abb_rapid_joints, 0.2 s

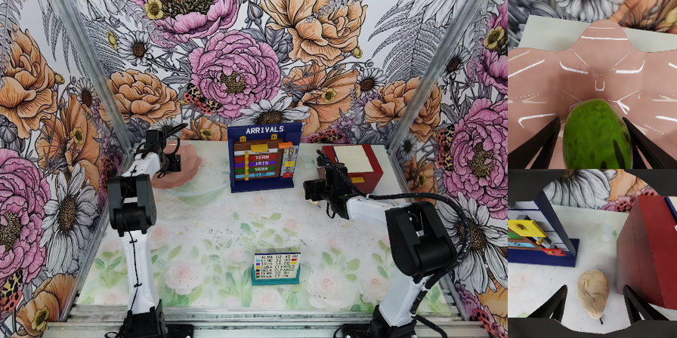R joints 15 105 57 10 3 3, 472 -186 89, 77 15 -61, 19 -98 0, 80. L joints 8 139 111 -28 1 1, 595 382 40, 56 6 -82, 10 -99 0, 78. Camera -140 58 887, 65 -2 -76, -1 -100 2
T_ROB_R: MoveAbsJ [15.1,105.1,57.3,9.6,2.9,2.6], vmax, fine, tool0;
T_ROB_R: g_MoveTo 79.8;
T_ROB_L: MoveAbsJ [7.9,139.0,111.3,-28.0,1.4,0.8], vmax, fine, tool0;
T_ROB_L: g_MoveTo 78.5;

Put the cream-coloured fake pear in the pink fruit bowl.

T_ROB_R: MoveAbsJ [14.9,109.0,54.7,16.4,1.3,1.2], vmax, fine, tool0;
T_ROB_R: g_MoveTo 79.5;
T_ROB_L: MoveAbsJ [8.0,133.3,110.6,-32.6,1.5,0.9], vmax, fine, tool0;
T_ROB_L: g_MoveTo 79.8;
